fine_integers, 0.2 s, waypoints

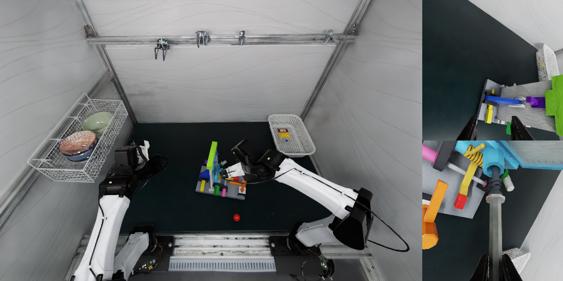R 273 -95 206, 54 10 -83, 78 31 54, 13. L 264 242 256, 72 -40 -57, 4 -79 61, 36. Camera -134 37 862, 65 1 -76, 0 -100 -1
27295,-9507,20585,15388,21850,5693,1263,26393,24239,25588,23327,3853,9661,3616

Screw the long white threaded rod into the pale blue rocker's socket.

27277,-9104,20096,15407,21845,5653,0,26403,24240,25600,23326,3852,9662,3648
